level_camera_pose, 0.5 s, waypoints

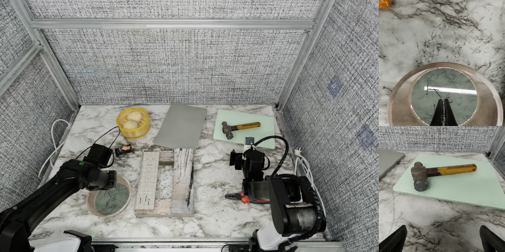R 242 798 517, 7 42 90, 100 -5 -6, 92. L -324 797 371, -4 96 29, 100 2 7, 0. Camera 872, 0 77 64, 100 0 0
R561700379507542590600495494092 L419699343496596529600502507000

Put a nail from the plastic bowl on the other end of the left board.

L420698341499596527600501501000
